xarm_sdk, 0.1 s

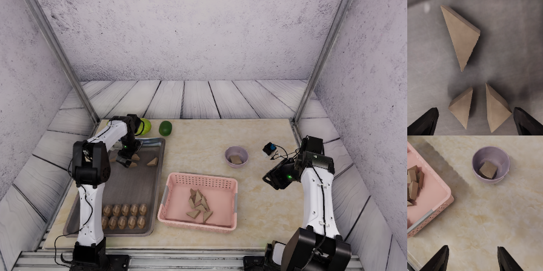R 266 -312 190, 43 37 -82, 64 -77 -1, 54. L 453 294 34, 0 16 -99, 97 -24 -4, 85. Camera -166 -79 887, 67 2 -74, 1 -100 -2
right.set_servo_cartesian([266.2, -311.9, 190.4, -179.6, -34.6, 39.7])
right.set_gripper_position(538)
left.set_servo_cartesian([452.7, 293.5, 34.2, -177.9, -9.1, 75.6])
left.set_gripper_position(838)

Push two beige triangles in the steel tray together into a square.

right.set_servo_cartesian([266.3, -311.8, 190.6, -179.6, -34.6, 39.6])
right.set_gripper_position(548)
left.set_servo_cartesian([457.3, 294.5, 41.4, -179.3, -9.5, 73.8])
left.set_gripper_position(850)
